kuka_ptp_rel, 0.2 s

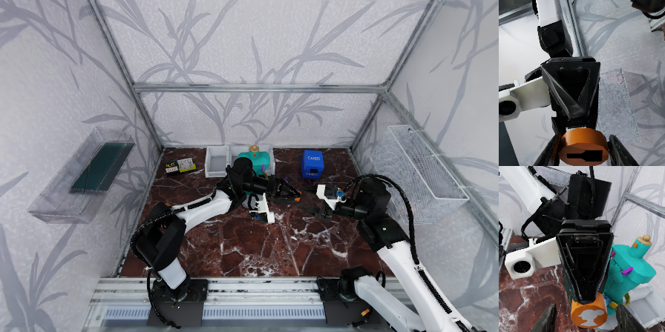R joints 14 45 45 -14 -55 -27, 206 -114 333, 35 93 -15, 92 -30 26, 49. L joints -40 96 65 36 68 102, 215 -93 329, -34 -94 2, 24 -11 -96, 37. Camera -120 57 887, 63 -1 -77, 0 -100 1

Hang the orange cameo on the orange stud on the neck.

R: PTP_REL {A1 -0.01, A2 -0.08, A3 0.06, A4 -0.12, A5 0.01, A6 0.00}
R: GRIP(49.8)
L: PTP_REL {A1 0.00, A2 -0.14, A3 0.33, A4 -1.14, A5 0.03, A6 0.38}
L: GRIP(29.4)
